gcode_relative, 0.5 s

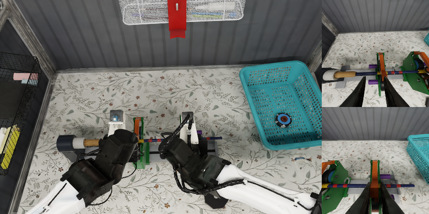R 339 -33 188, 84 2 -54, 3 -100 1, 20. L 317 156 226, 80 1 -60, -2 -100 -4, 35. Camera -16 -7 924, 53 7 -85, 2 -100 -7

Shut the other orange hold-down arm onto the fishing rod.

T1 G91 G1 X0.3 Y-0.2 Z-0.1 A0.1 B0.2 C-0.1 S9.3
T2 G91 G1 X0.0 Y0.0 Z0.0 A0.0 B0.0 C0.0 S36.1
